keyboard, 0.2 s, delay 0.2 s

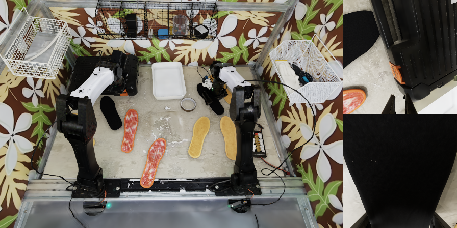R 252 855 607, 1 100 -2, 90 0 43, 68. L -241 743 611, -13 90 42, 21 -39 90, 11. Camera 871, 2 85 52, 100 -2 0

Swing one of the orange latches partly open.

R> r12 s1 x2 L> d4 f3 w7 k2 q2 l2 x1
